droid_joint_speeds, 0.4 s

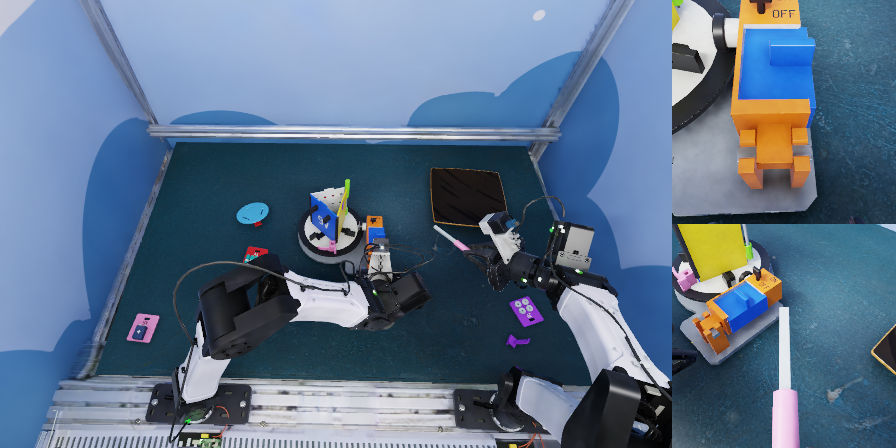R joints -14 63 34 -23 -50 -42, 283 -248 161, 59 63 -50, 72 -70 -3, 11. L joints -67 117 69 -11 -46 -51, 285 -57 60, 80 -4 -59, -5 -100 1, 52. Camera -123 27 847, 57 2 -82, 2 -100 0

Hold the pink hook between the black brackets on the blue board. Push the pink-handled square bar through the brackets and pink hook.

[0.00, 0.01, 0.01, 0.00, 0.00, 0.00, 1.00, -0.01, 0.04, 0.01, 0.02, -0.01, -0.04, 0.44]
